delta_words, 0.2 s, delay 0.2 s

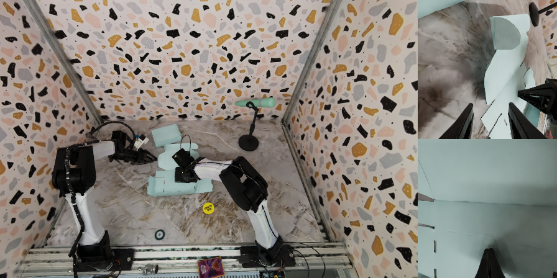R -121 842 478, -35 88 31, 94 33 13, 0. L -275 806 560, 78 59 20, 62 -73 -30, 39. Camera 858, 1 75 66, 100 -1 0

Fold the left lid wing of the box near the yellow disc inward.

R right 10 down 11 near 4 tipnear 2 cw 1 tipright 2 L right 6 up 7 near 1 tipaway 1 cw 2 tipright 5 open 1
